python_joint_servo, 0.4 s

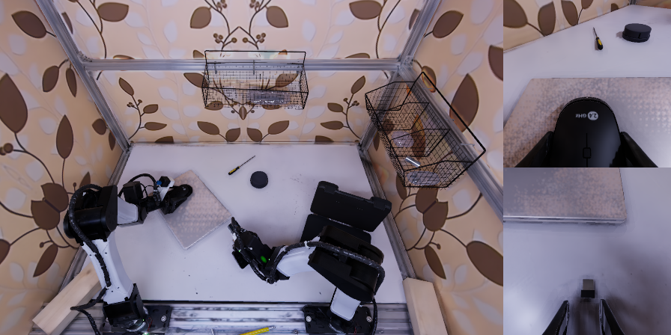R joints 60 98 33 21 15 13, 230 4 23, 57 47 -67, 65 -76 1, 25. L joints 11 121 48 35 54 32, 438 250 33, 61 -71 -35, -77 -64 -2, 58. Camera -127 -54 893, 63 1 -77, 0 -100 -1
right.servo_j([1.040, 1.708, 0.574, 0.362, 0.261, 0.218])
right.gripper.move(0.025)
left.servo_j([0.188, 2.112, 0.839, 0.616, 0.946, 0.565])
left.gripper.move(0.058)

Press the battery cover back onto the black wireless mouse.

right.gripper.move(0.026)
left.servo_j([0.188, 2.113, 0.837, 0.628, 0.930, 0.564])
left.gripper.move(0.016)
